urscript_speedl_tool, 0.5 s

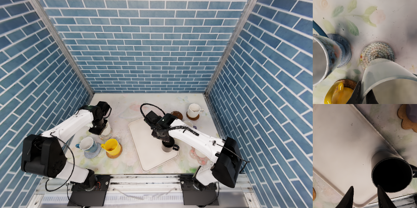R 35 647 282, 0 97 23, 94 8 -34, 35. L -373 683 329, -31 95 3, 21 4 98, 8. Camera 801, 1 77 64, 100 -1 0

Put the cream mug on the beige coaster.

speedl(in_tool([0.001, -0.001, 0.000, -0.01, 0.00, 0.00]), a=5) # right
rq_move(158) # right
speedl(in_tool([-0.003, -0.012, 0.024, 0.06, -0.01, 0.06]), a=5) # left
rq_move(255) # left
